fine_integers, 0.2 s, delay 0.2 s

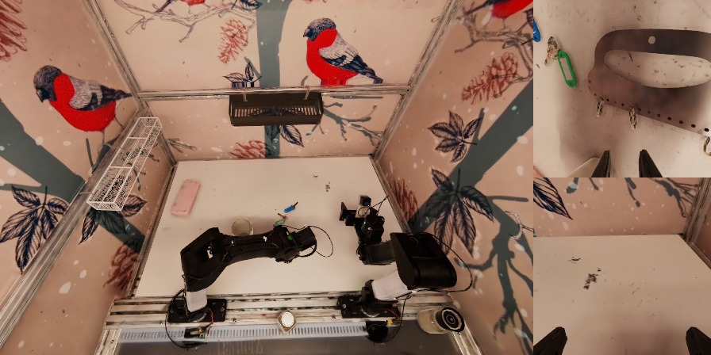R 361 -325 101, 97 -7 -23, -7 -100 1, 92. L 217 3 65, 48 7 -87, -86 -17 -49, 20. Camera -125 49 899, 63 0 -77, -2 -100 -2
36100,-32508,10101,24274,-784,19153,9200,21690,325,6524,-20958,17356,-4737,2035

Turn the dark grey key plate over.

36100,-32507,10101,24274,-784,19153,9200,21757,555,6651,-20674,17340,-4403,2013
